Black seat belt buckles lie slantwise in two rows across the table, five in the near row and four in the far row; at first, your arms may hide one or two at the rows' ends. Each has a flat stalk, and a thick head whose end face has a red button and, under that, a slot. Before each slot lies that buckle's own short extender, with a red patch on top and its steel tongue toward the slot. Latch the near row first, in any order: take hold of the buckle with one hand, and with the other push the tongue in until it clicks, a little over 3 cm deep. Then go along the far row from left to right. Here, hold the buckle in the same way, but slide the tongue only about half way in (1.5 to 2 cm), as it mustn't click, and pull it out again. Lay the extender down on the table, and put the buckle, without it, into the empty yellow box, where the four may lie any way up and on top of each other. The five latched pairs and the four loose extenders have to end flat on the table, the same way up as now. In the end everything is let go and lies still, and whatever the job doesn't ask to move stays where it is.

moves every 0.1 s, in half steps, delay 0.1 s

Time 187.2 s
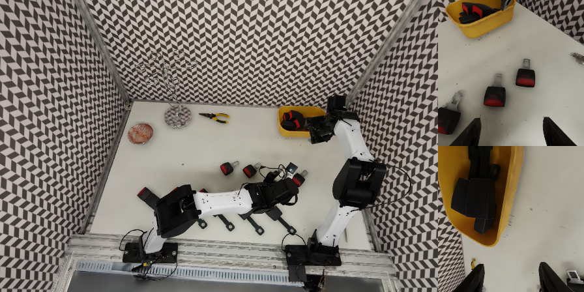C559 R594708398482588544521548415060 L560710341552559562577500436064

done
